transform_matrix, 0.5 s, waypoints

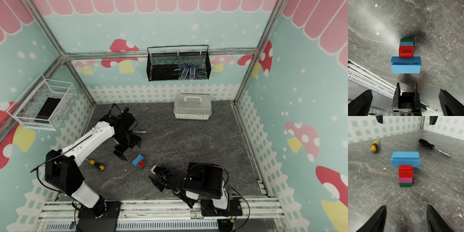R 163 39 58, 57 77 -30, 81 -59 0, 56. L 246 150 149, -15 -19 -97, 80 -60 0, 91. Camera -100 -79 898, 62 0 -79, -1 -100 -1
right matrix: 0.177 0.806 0.565 0.163 0.243 -0.592 0.768 0.039 0.954 0.002 -0.301 0.058; gripper: 0.056
left matrix: 0.580 0.801 -0.146 0.246 0.779 -0.598 -0.188 0.150 -0.238 -0.005 -0.971 0.149; gripper: 0.091

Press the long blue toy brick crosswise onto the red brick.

done
